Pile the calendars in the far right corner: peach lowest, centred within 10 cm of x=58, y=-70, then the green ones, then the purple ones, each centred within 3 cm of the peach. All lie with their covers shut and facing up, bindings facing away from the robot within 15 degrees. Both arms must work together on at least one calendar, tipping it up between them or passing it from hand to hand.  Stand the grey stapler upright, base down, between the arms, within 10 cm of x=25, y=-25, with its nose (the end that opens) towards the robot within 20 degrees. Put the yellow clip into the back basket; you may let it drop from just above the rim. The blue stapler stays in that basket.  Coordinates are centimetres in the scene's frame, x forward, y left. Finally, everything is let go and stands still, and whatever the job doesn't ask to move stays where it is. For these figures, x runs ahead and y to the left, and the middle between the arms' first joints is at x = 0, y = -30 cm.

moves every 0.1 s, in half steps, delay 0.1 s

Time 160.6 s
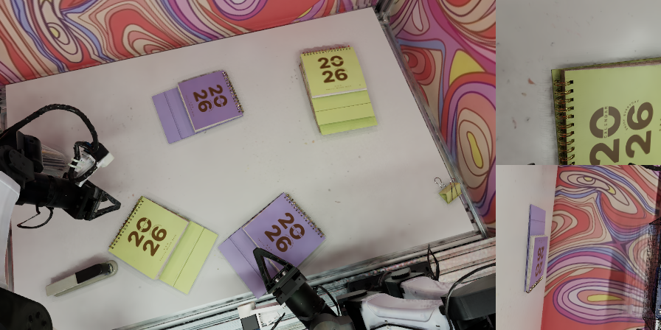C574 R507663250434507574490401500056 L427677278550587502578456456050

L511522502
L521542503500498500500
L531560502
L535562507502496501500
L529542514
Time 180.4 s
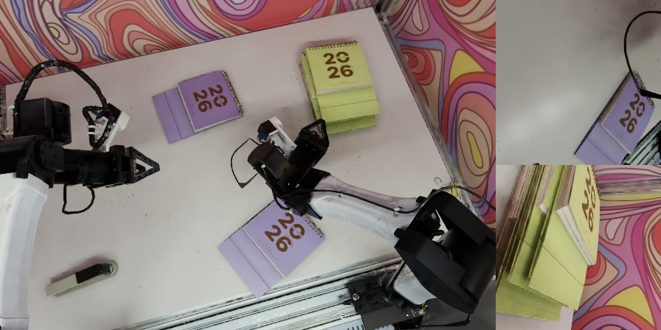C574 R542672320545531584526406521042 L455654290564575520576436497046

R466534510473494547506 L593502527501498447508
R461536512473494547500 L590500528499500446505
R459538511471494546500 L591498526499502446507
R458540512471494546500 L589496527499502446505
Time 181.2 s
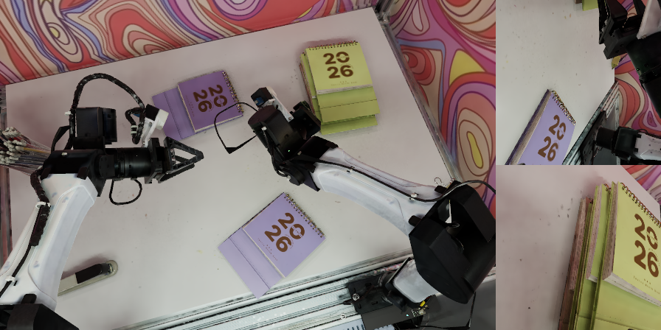C574 R531672331521558579569434530048 L476657296587544520545411503060

R448544509472494548500 L513496498504504493500
R447542508472494548500 L512498495503504495500
R447542508471492550500 L510500494
R445540507471492550500 L507502495
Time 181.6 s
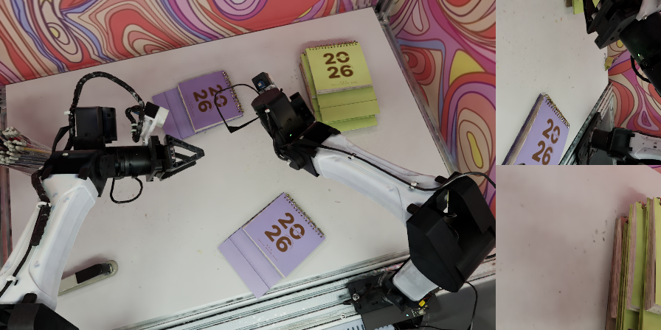C574 R524674336505566575583456533048 L476656297589542520542409501060

R444536509472492551500 L504500498
R440532511474492552500 L503498499
R436528514473492554500
R435526515475492555500
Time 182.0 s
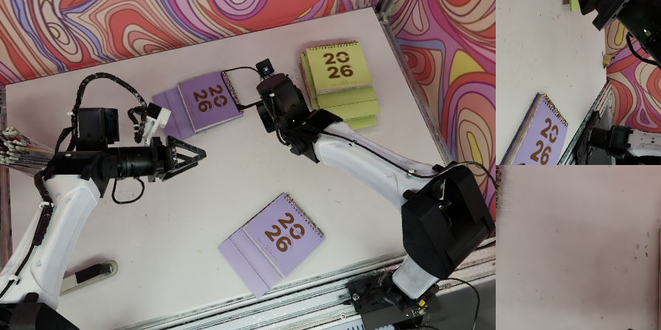C574 R518676340488571569591481536048 L477656297589541519541409500060

R434524514475492555500
R435524513475492555500
R436522511477492551500
R439520508479492548500
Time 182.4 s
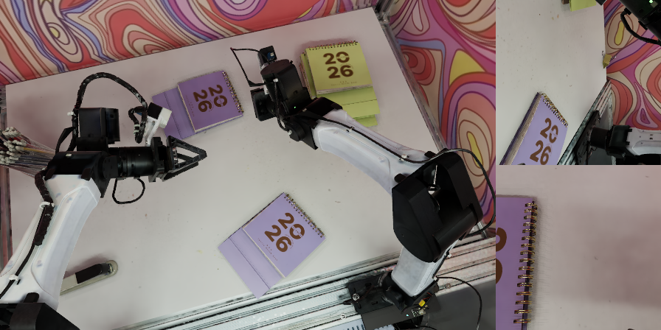C574 R511677346470571564593508535048 L478656296589541519541409500060

R447518504481490540500
R453516500484490535500
R461516500486490529500
R466516499489492523500
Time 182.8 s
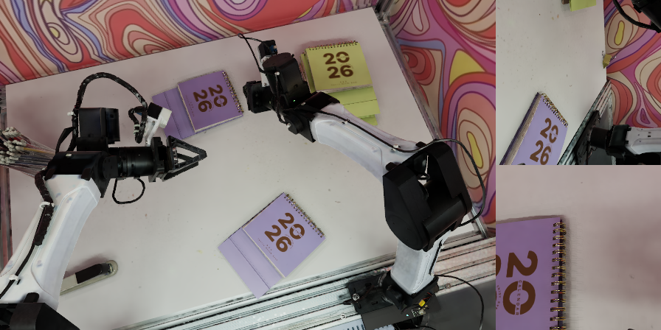C574 R505678349457567560590527533048 L478656296589541519541409500060

R468518500488492521500
R469518498489492519500
R470518499489490519500
R477518496489490515500
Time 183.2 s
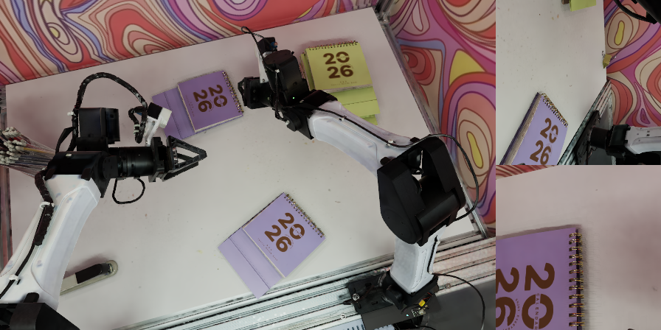C574 R502678351451564559587537532048 L478656296589541519541409500060

R482518492489490510500
R485518489493490505500
R486518487494490503500
R488520486495490501500
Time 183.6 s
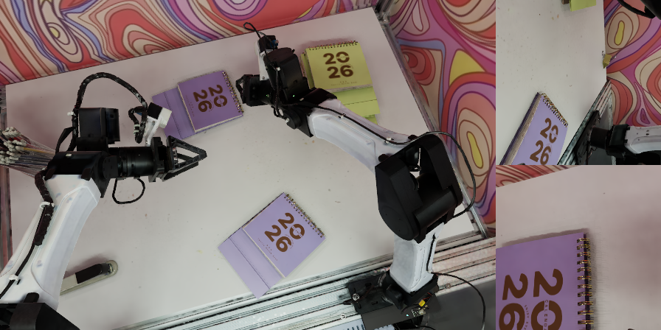C574 R501677352448563558585542532048 L478656296589541519541409500060

R489522487493492500500
R491520488495492501500
R494516490496494500500
R496508491
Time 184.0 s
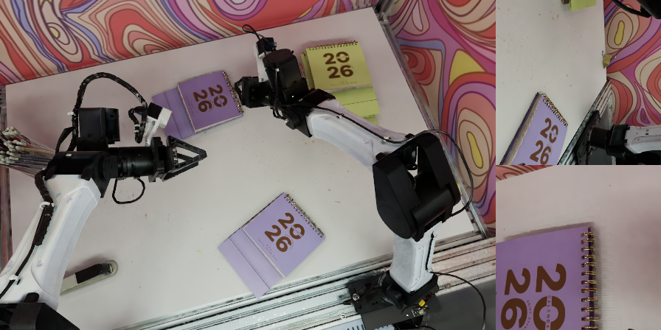C574 R500679351446563555584543533048 L478656296589541519541409500060

R499504495
R502504497
R502504497
R502504497
R502504497
R502504497
R502504497
R502504497
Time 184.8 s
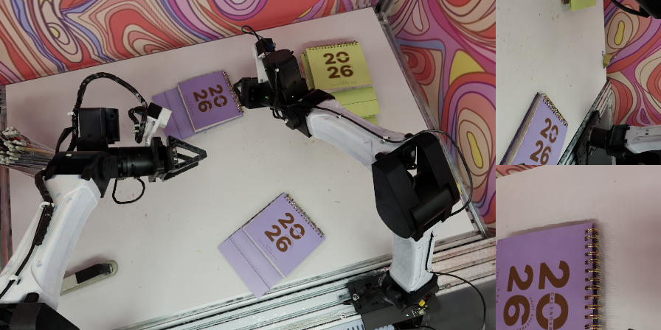C574 R500679350445563554583544534048 L478656296589541519541409500060

R504504498
R504504498
R488518512
R475530527
R464542542
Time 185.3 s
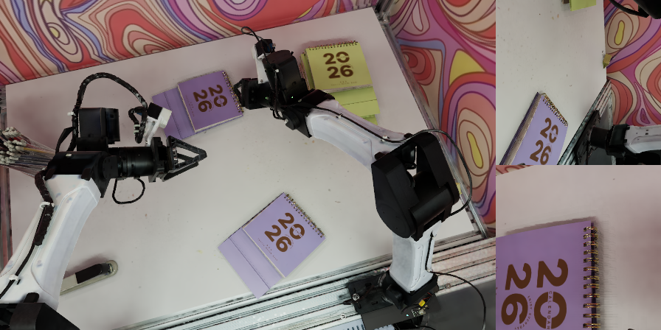C574 R499681351445564554584543534048 L478656296589541519541409500060

R459540546
R466518534502504501500
R472512523
R481510517
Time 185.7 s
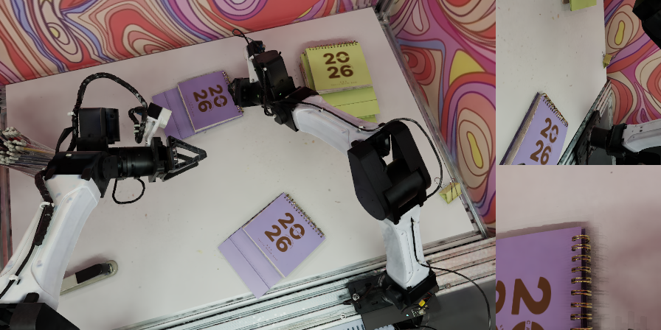C574 R495690356446565553584543534048 L478656296589541519541409500060

R485518517
R487516518502504504500
R485510517504504505500
R485498517505504507500
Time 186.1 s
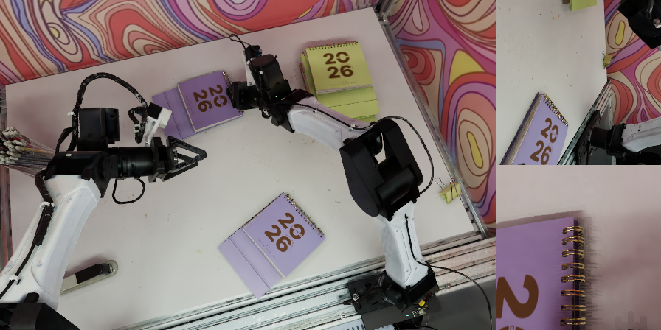C574 R494695356447567552585542533048 L477656296589541519542409500060

R485498517507504509500
R487504514505504507500
R488510512504502505500
R489516507
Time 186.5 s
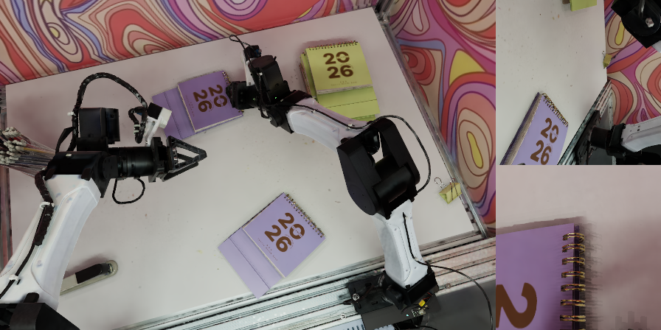C574 R493695357446565553584542534048 L477656296589541519542409500060

R493516505
R494516503
R495516501
R495516501
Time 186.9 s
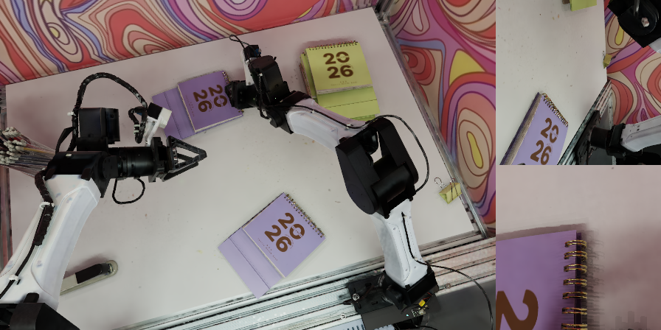C574 R493695358445563554584543535048 L477656296589541519542409500060

R496516500
R496516500
R496516500
R497516498
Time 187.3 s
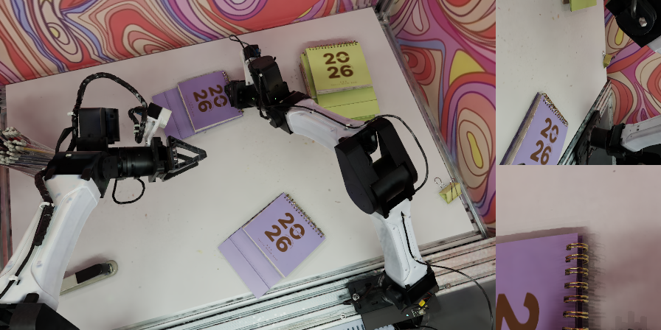C574 R492695359445562555583543535048 L477656296589541519542409500060

R500516496
R502516492494502499500
R504516493494502499500
R504516493
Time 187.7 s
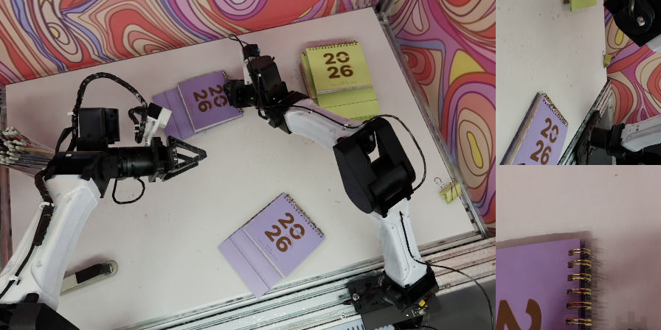C574 R492695359445562556583544534048 L477656296589541519542409500060

R504516493
R497516489495500497496
R489514487
R486516485495498497490
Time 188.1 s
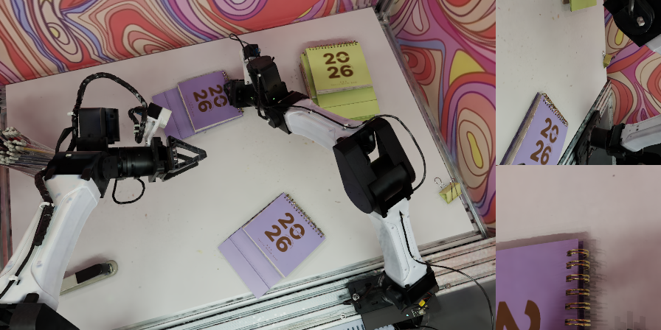C574 R492695359445562556584544533046 L477656296589541519542409500060

R482516483495498497492
R482516483497498498489
R482516483497496498493
R484518484496496500490
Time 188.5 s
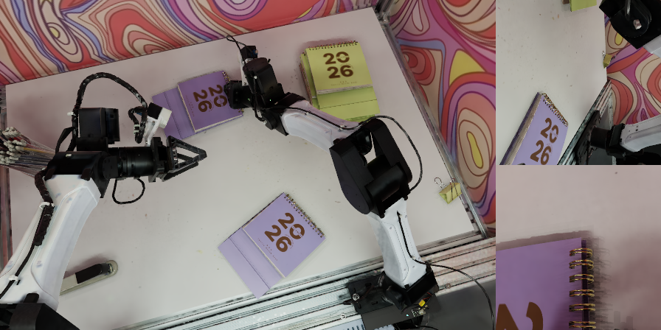C574 R490696359447562557584543532033 L477656296589541519542409500060

R487516483494496499493
R489518484494496499490
R489518484494494499493
R488516481494494499488
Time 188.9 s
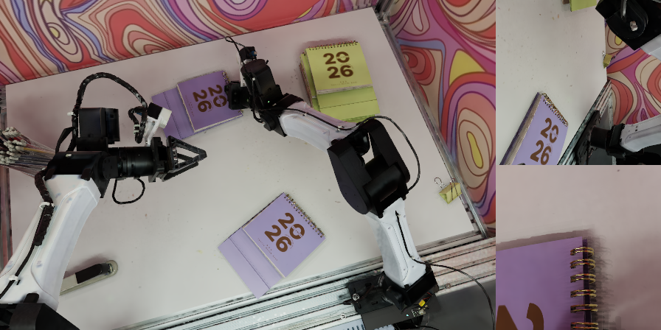C574 R490696359447562558585543531022 L477656296589541519542409500060

R490516482495494497490
R490518482495492497491
R490518482496492495492
R491516481497492494492
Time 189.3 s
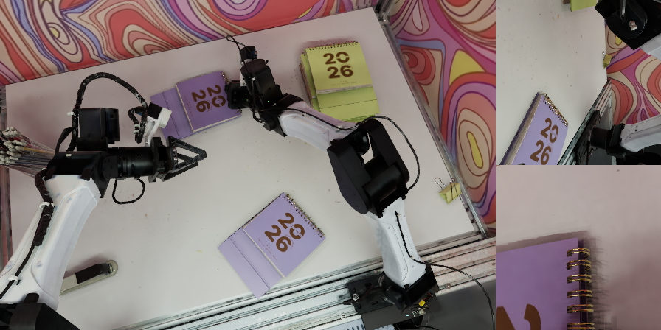C574 R489696359446561558584545530018 L477656296589541519542409500060

R492516482497492494490
R494514483497492494490
R497512485497492494490
R501506487499492495490
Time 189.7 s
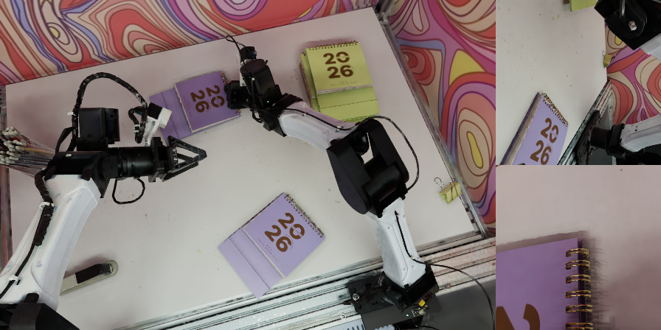C574 R489696359446561558584545530016 L477656296589541519542409500060

R503498488499494495490
R503486488499494495490
R502474489499494495490
R502444489499494495490
